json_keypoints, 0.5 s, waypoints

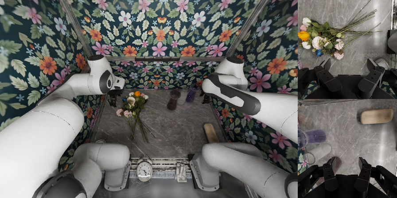R 366 -300 324, 10 1 -100, -99 7 -10, 55. L 338 297 339, 2 -5 -100, -99 10 -3, 85. Camera -91 84 916, 61 0 -79, 0 -100 0
{"right": {"points": [354.3, -301.6, 443.5, 402.9, -303.0, 327.7, 328.9, -297.9, 320.5]}, "left": {"points": [335.4, 303.2, 458.5, 286.1, 302.5, 337.2, 390.5, 292.0, 340.2]}}

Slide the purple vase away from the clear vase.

{"right": {"points": [466.0, -297.1, 401.5, 537.6, -331.5, 306.4, 487.5, -307.4, 279.9]}, "left": {"points": [393.9, 316.9, 550.4, 354.1, 304.0, 426.3, 435.6, 242.6, 450.9]}}
